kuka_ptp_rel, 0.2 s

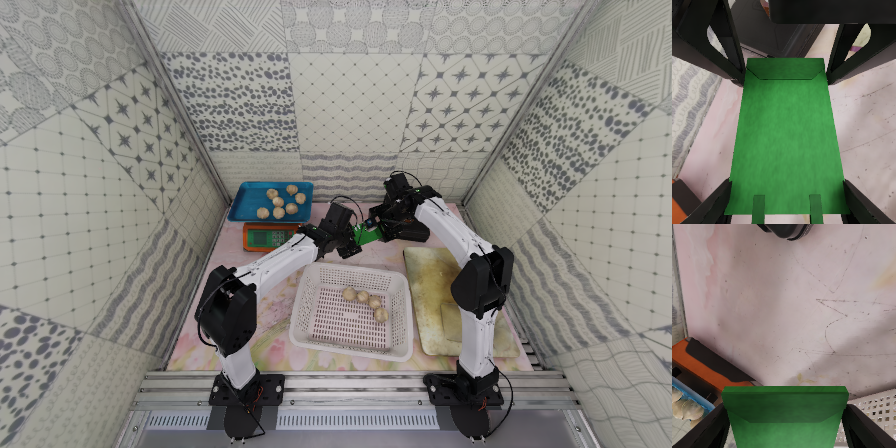R joints 21 121 119 -64 -13 85, 453 -87 163, 26 35 -90, -83 -40 -39, 79. L joints -37 105 86 -26 1 37, 408 -1 172, 54 -45 -71, -83 -39 -40, 73. Camera -46 60 799, 63 0 -77, 0 -100 0

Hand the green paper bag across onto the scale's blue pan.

R: PTP_REL {A1 -0.77, A2 0.00, A3 0.74, A4 -1.05, A5 -0.85, A6 -2.05}
R: GRIP(93.4)
L: PTP_REL {A1 0.04, A2 -0.13, A3 0.05, A4 -0.22, A5 0.00, A6 0.00}
L: GRIP(67.1)
